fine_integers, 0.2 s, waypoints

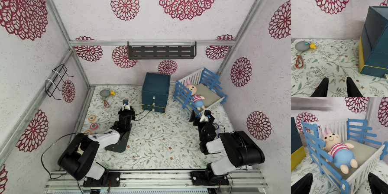R 357 -311 143, 99 -15 -4, -15 -99 -1, 94. L 395 174 154, 95 1 -30, 0 -100 -1, 31. Camera -116 62 882, 64 -1 -77, -1 -100 0
35744,-31101,14316,21877,-1824,21066,9360,39465,17407,15413,-25210,66,-18526,3085

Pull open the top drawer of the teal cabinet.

35744,-31101,14317,21877,-1824,21066,9360,39501,10551,16438,-25765,934,-18237,3070
